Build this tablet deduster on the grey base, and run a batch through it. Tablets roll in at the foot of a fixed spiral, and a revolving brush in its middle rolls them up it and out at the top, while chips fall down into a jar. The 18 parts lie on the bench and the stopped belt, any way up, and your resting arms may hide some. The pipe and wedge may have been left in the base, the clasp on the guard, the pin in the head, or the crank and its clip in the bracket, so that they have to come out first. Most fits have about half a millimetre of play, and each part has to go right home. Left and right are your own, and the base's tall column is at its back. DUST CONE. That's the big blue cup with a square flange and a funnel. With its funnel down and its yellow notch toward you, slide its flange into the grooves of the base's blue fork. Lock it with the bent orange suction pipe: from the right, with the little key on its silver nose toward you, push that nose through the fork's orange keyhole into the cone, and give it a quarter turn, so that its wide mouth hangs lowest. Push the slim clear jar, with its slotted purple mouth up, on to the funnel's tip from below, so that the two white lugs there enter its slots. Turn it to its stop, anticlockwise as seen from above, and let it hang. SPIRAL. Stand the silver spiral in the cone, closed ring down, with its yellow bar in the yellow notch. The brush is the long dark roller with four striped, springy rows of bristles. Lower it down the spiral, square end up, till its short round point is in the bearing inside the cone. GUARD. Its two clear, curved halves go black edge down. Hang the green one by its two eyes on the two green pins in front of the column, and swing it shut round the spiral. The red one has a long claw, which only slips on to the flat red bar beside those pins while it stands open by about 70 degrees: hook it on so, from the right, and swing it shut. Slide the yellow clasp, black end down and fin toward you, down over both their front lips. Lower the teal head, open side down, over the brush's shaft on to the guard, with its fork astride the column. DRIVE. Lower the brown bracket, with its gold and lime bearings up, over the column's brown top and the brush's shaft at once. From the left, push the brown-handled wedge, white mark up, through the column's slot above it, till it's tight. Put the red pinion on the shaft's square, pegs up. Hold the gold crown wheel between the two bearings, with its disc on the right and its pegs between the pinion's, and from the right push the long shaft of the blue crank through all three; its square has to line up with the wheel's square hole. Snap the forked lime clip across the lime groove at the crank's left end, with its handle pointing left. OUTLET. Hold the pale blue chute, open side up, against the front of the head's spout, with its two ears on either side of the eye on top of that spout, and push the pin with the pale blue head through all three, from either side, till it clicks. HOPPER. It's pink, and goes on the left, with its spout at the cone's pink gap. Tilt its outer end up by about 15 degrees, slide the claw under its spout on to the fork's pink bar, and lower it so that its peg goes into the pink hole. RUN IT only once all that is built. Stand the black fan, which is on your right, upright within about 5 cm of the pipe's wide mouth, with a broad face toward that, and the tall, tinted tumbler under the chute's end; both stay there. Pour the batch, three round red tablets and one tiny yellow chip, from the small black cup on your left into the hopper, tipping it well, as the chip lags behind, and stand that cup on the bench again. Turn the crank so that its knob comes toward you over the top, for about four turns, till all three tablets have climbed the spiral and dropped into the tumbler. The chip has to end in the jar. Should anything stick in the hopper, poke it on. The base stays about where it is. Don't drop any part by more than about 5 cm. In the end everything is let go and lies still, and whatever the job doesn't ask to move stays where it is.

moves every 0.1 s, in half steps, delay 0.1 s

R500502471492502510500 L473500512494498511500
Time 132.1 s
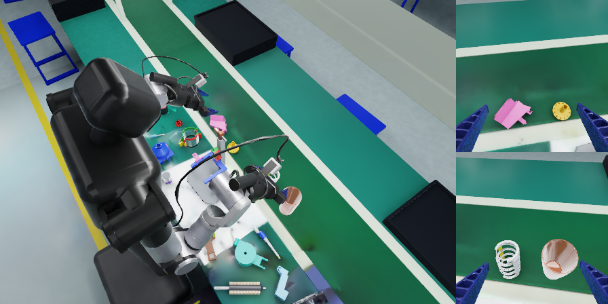C558 R543741369560560553565502424104e463736303 L482743461573560532542497410103e387737415

R498506442485502521500 L443502524487496522500
R505496456489502512500e558482459 L460492524493496515500e485482568
R504498456489504514500e562476450 L460494522493496515500e477474577
R496506442483502523500 L443500524489498524500
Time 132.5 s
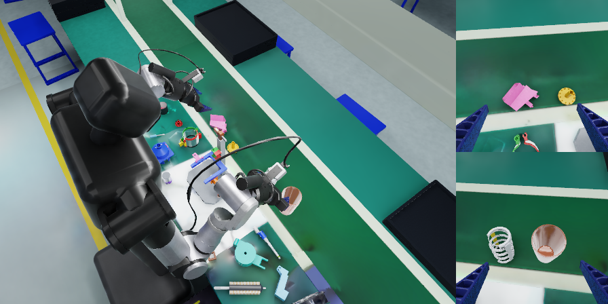C558 R542742360553570547564503423104e471733300 L474743464565570529545496411103e386734424

R505500456489502514500 L458498524494496517500
R505500458489502514500e548470459 L460496524493494515500e484470554
R497506440483502521500e571438411 L442502524487494522500e476458571
R504502452487502513500 L458498526494496517500
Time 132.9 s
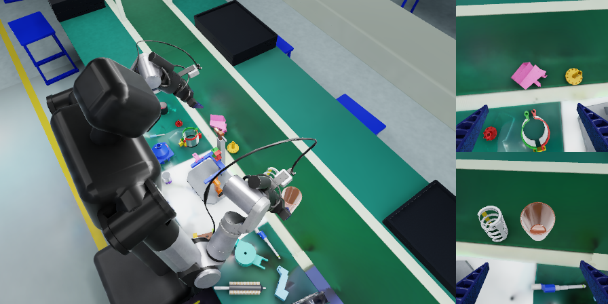C558 R542742348543582538562504422104e483724289 L462743470552582525548497413103e382726438

R502504453486502515500 L458500522492496517500
R496506442483502523500e549428435 L443502524487496524500e450428577
R504502454487502513500e537438445 L456500525492496517500e456436562
R502504455487502513500 L456502523492496517500
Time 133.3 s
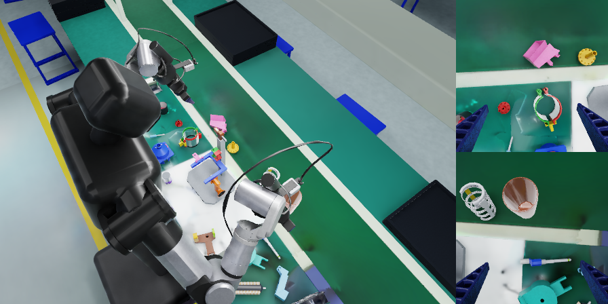C558 R542743340534589531561504421104e491714278 L454742474542588521551497414103e377717449

R495508439483504523500 L440506522487496524500
R502502455488504516500e522444464 L458500524492496517500e471440539
R503502460489502512500 L460500522492496517500e477446532
R498506452486502515500 L453504518489496520500
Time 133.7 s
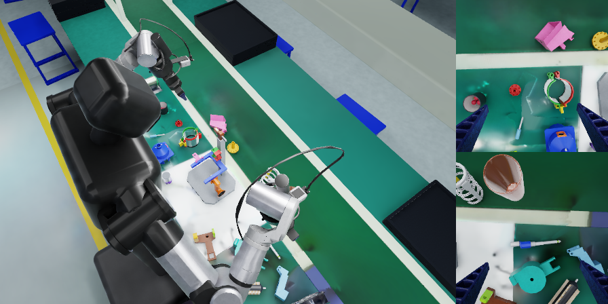C558 R541744330523595522559504420104e496704272 L445743477529594515552497415103e372707456

R500502453488502516500e517452479 L454500523490494516500
R499500475494502511500e513454476 L475500511494498509500e482460517
R501502478492502507500 L479500512496498509500e480454518
R499504477492500508500 L476504509495498511500
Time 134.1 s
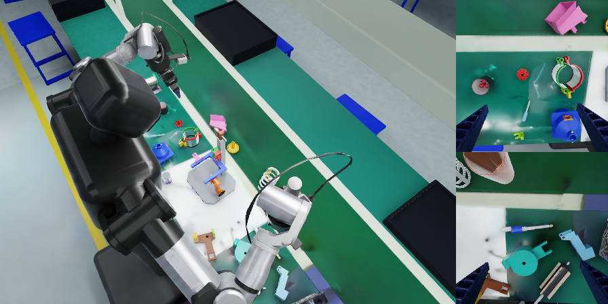C558 R541744323514598514558503419104e498695268 L438743480520598510555498416103e369698460

R499502477494500509500e507462485 L477502509496496509500
R500500482496502507500e506454481 L482500508496498507500e485462511
R500502480495502505500 L484500507497500505500e481452512
R499504485495502505500 L482504506497498505500
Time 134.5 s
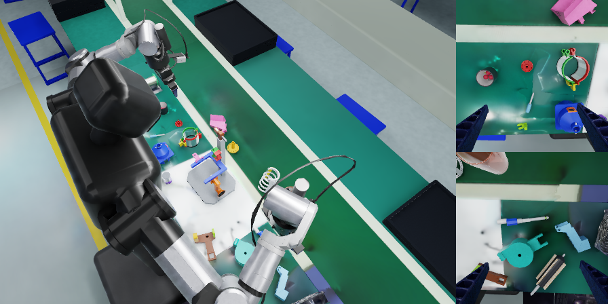C558 R541745320510599512557504418104e499690266 L435743482516598508555498417103e367692462

R498502489e505466489 L487504505497498505500
R500500490497500503500e505454485 L489502506e490462508
R500502484495500505500 L489500504499500504500e488452510
R498502489 L485502505499498506500
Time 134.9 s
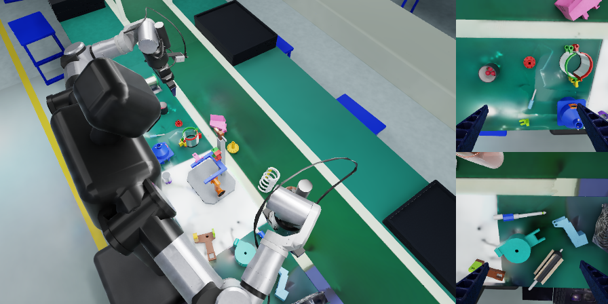C558 R541745317507599509557503418104e500684264 L432743483513599507556499417103e365686463

R499500496 L491504502
Re501480494 Le500488502
Re503480497 Le500488502
hold
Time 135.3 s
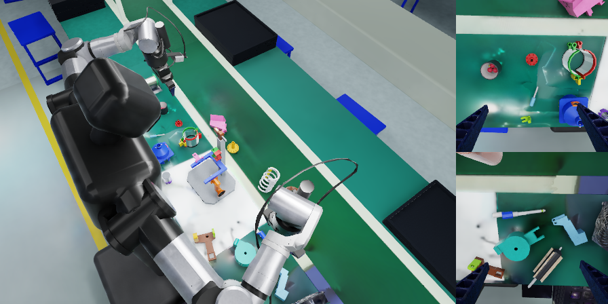C558 R541745317507599509557503418104e500683264 L432743483512599507556499417103e365683464

hold
hold
hold
R480502518508498502500 L510502472495504495500
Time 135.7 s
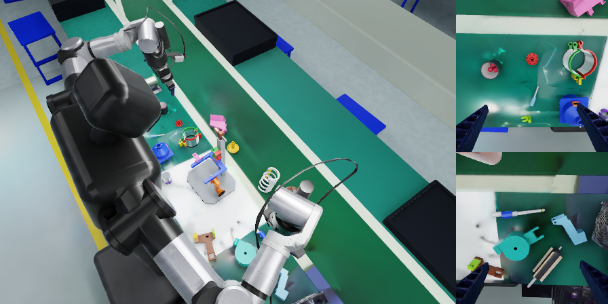C558 R540745318507599510557504418104e500683263 L432743482512599506556498417103e364684463

R457502538515494505500 L523504444488508487500
R447504546517490506500 L528506430487510485500
R467502530510494502500e493480486 L518504457494504490500e484482499
R465502529510496502500e493476486 L518502457494504490500e484478499
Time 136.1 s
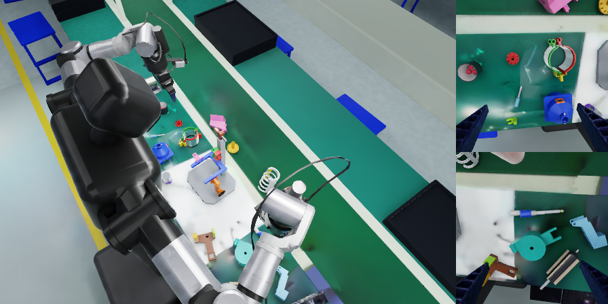C558 R533745325504598519560513421104e498684261 L436744472520598498552488416103e362686462

R455504535513494505500 L519504443490508488500
R445506545517490506500 L526506430487510485500
R465504527512494503500 L518502457494506490500
R463502529511494505500 L518502457494506490500
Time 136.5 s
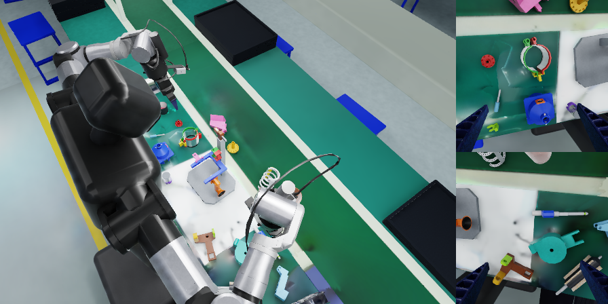C558 R525746331500596528563522426104e496684259 L440745461527596491547479414103e360687460

R454502541515492505500 L523502442491508486500
R447504548519492506500 L526504428487508485500
R465502527511496505500 L516502454492506490500
R465502527511494505500 L516504456492506490500
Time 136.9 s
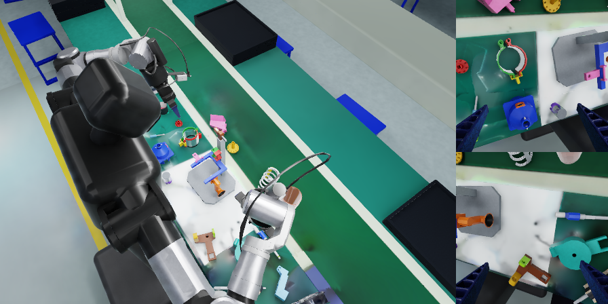C558 R517746339496593538565531431104e493687258 L444746450535592483541469414103e358691458

R454502541516492503500 L523504442490508488500
R447504544518492504500 L525504434490508488500
R465502527512494503500 L516502454494506490500
R473502523507496504500 L512502464494506490500
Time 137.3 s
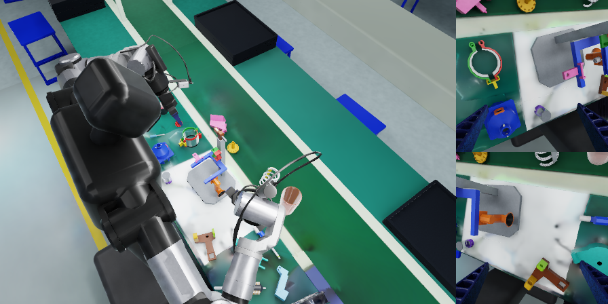C558 R509747346492588547567539438104e491691258 L448747440541588476535461415103e358696456

R472502525510496502500 L514502464493504492500
R473502523510494502500 L514502466493504492500
R478502516506496501500 L512502472495504493500
R481500514506498501500 L507502477497504495500
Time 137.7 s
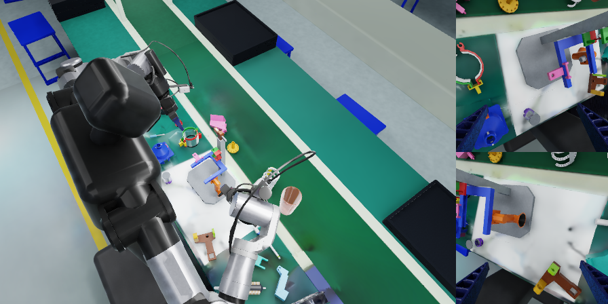C558 R504747350489585551568544442104e489695258 L450747433545585471531455416103e358699455

R483502513e493518505 L506500481
R488502510503498503500e495518505 L505500485499502496500
R490500508 L507500487e500516490
R490500508504498501500 L505500487498502498500
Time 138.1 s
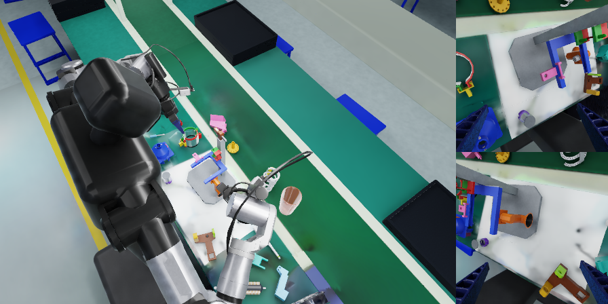C558 R502747352488584553568546443104e488697259 L451748430546583470529454416103e358701454

R490500508 L507498487497502497500
R490500508502498500500 L505498487
R492500507 L504498491498502498500
R495500503 L503498497
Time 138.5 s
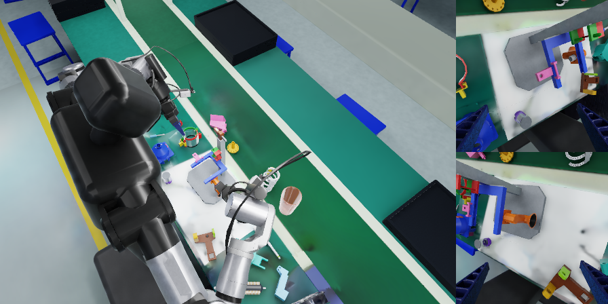C558 R500747354487583554569547444104e488698259 L452748428547582468527452417103e358702453

hold
hold
hold
R496506507497510512460
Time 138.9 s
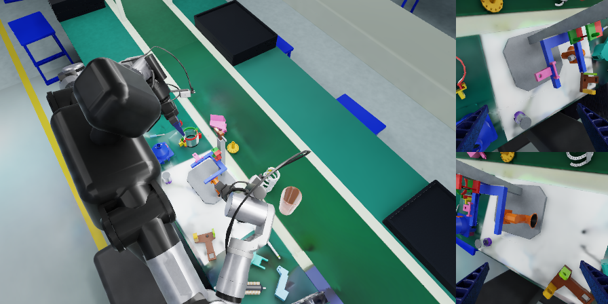C558 R500747354487583555569547445104e489698260 L452748428547582468527452417103e358702453

R495512513493520521460
R495514515491524525460
R495514515490526526476
R495514515492526527488
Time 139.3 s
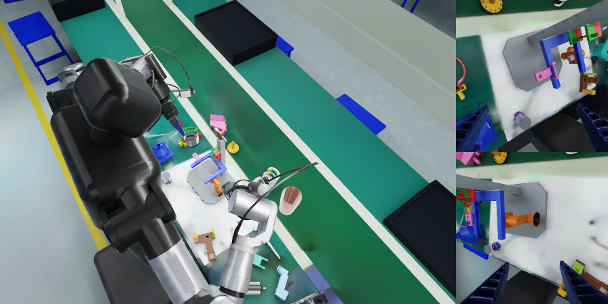C558 R499750357482583552546554430049e491701264 L452748428547582468527452417103e358703453

R495516515492524527500
R493516513490524526500
R495514515490526526500
R495514515490526526500
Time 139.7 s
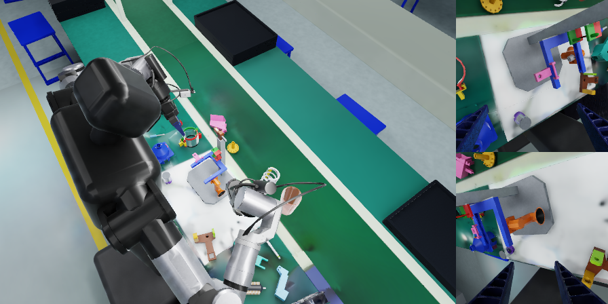C558 R498753360476583551524556421047e493703267 L452748428547582468527452417103e358703453

R495514515490524526500
R495514515492524525500
R495514515492526525500
R495514515490526526500
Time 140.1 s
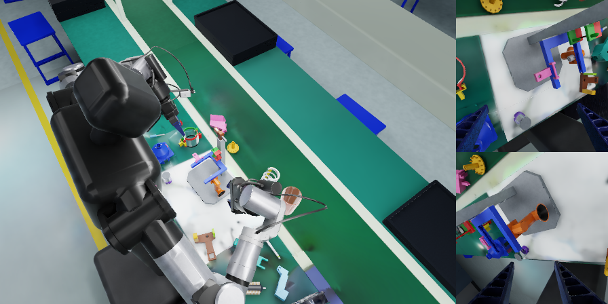C558 R497756363470581551498552415047e493706271 L452748428547582468527452417103e358703453

R495514515490526526500
R495514515490526526500
R495514515492526527500
R495514515492524527500e492522517
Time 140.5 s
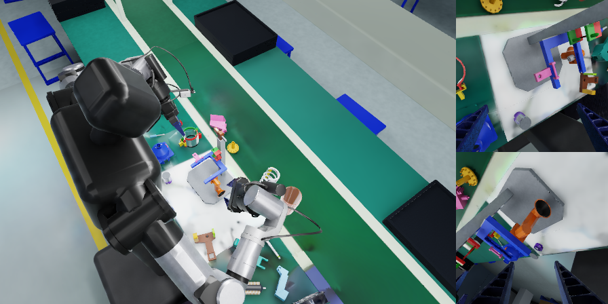C558 R496759366464578551469542415047e493710274 L452748428547582468527452417103e358703453

R495514513490524526500
R497514516491526525500
R497514516491526525500
R495514515492526527500
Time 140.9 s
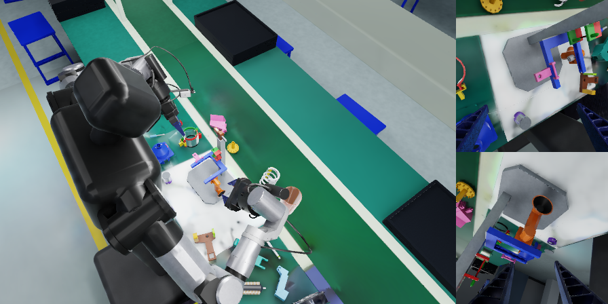C558 R496762369460575553449530419047e492713277 L452748428547582468527452417103e358703453

R495514515492526527500
R493516513490526526500
R493516513490526526500
R493516515490526526500
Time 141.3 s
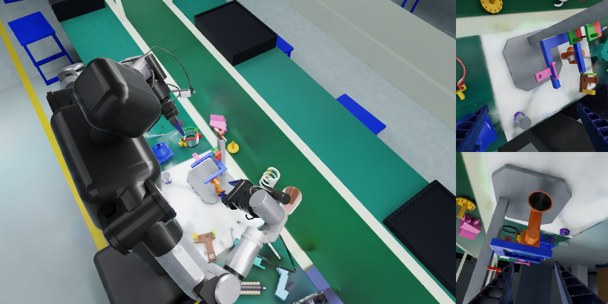C558 R494765373457570557428512431047e489716279 L452748428547582468527452417103e358703453

R493516515492526527500
R490518516497514516500
R489520514499504506500
R489516514498502502500
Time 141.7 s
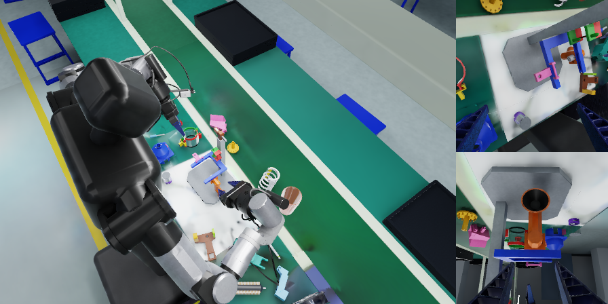C558 R492768376455568559422502438047e488718280 L452748428547582468527452417103e358703453

R493512513
R494508511500500502500
R494508507
R495508505
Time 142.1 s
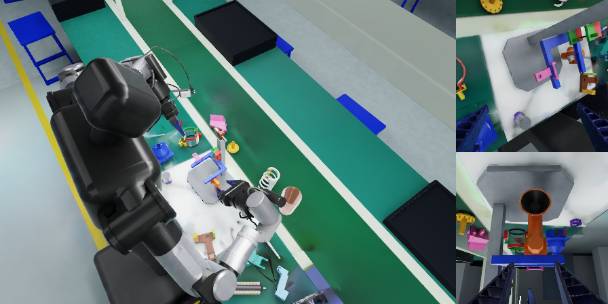C558 R491770377455568558421501438047e487720282 L452748428547582468527452417103e358703453

R494508507
R494508507500502502500e490510508
R497506505e490510506
R500504502
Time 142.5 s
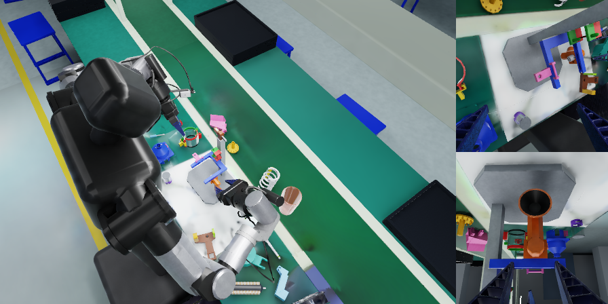C558 R490771379455567559421501439047e486721283 L452748428547582468527452417103e358703453

hold
hold
hold
R492510508
R484520515
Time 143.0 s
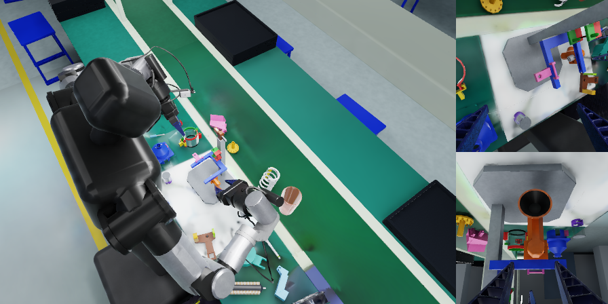C558 R489773380455567559421501439047e485722284 L452748428547582468527452417103e358703453

R482520519
R487516513
R489512512
R492510510498500498500
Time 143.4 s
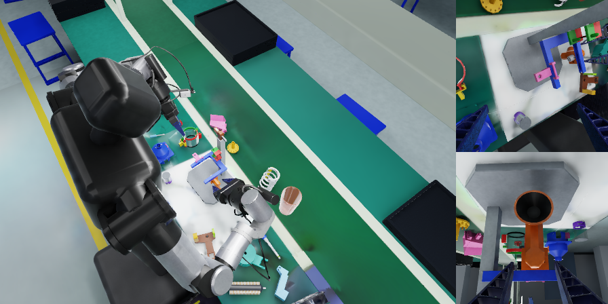C558 R487776382455567559421500439047e484723286 L452748428547582468527452417103e358703453

R494508509
R494504509
R494506507
R494506507
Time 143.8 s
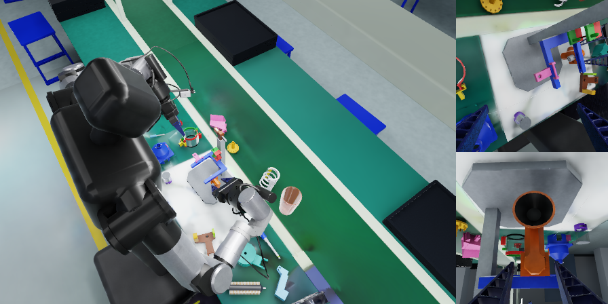C558 R486778384456568558421501439047e484724287 L452748428547582468527452417103e358703453

R494506507
R497504503500500500462
R500502502500500500462
R500500500500500500475
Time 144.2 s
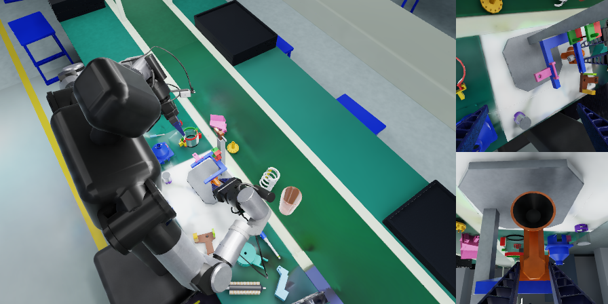C558 R485778384456568558421500439022e484724287 L452748428547582468527452417103e358703453

R500500500500500500488
R500500500500500500488
R500500502500500500488
hold
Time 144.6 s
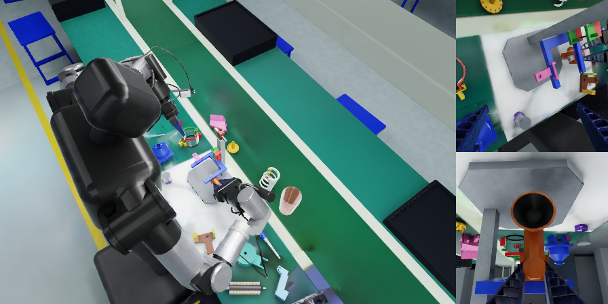C558 R485778384456568558421500439022e482725286 L452748428547582468527452417103e358703453

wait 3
R500500500508500490490
R502500500515500479490
R502500500518502475490
R502500500520502476490
R502500500520500476490
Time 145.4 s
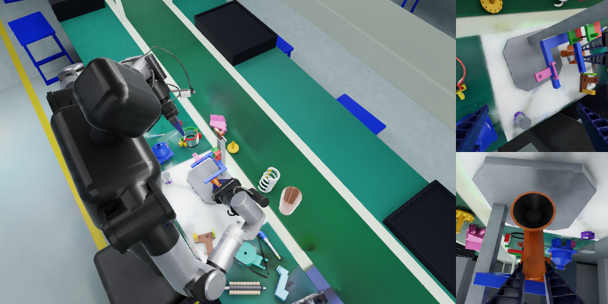C558 R485778385467567567423521440022e477725281 L452748428547582468527452417103e358703453

R502502500518500475490
R502502500517502477490
R502502500517502477490
R502502500518502475490
